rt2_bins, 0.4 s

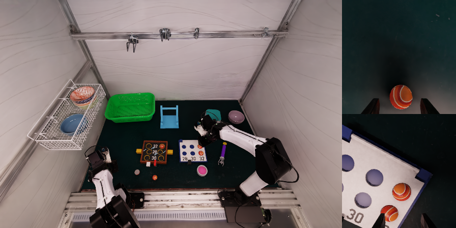R 300 -143 90, 24 13 -96, 48 -88 0, 41. L 170 417 51, 44 21 -87, 33 -94 -6, 45. Camera -129 57 874, 65 0 -76, -1 -100 -1

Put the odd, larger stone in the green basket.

0 128 128 128 128 128 128 143 127 129 119 115 143 128 129
